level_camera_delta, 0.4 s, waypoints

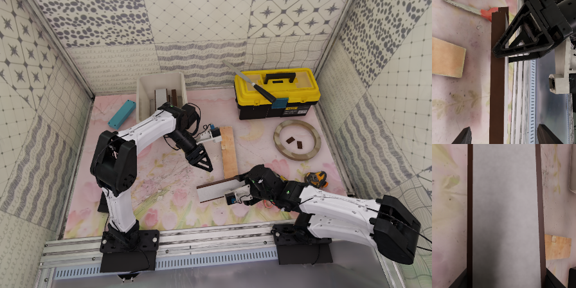R 86 835 330, -55 72 43, -22 -62 76, 60. L -28 764 378, 63 63 -45, 16 -68 -72, 61. Camera 920, 0 85 52, 100 0 0

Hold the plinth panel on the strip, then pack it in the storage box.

R491473512511501511459 L506503492497500498499
